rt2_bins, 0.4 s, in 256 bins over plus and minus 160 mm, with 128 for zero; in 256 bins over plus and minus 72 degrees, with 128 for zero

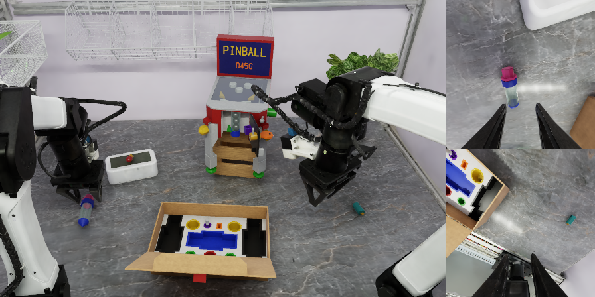R 187 -190 165, 7 5 -100, 57 -82 0, 36. L 314 311 66, 12 -4 -99, -3 -100 4, 44. Camera -357 22 678, 81 -3 -58, -4 -100 0

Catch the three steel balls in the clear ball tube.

0 128 128 128 128 128 128 152 130 135 125 129 130 133 131
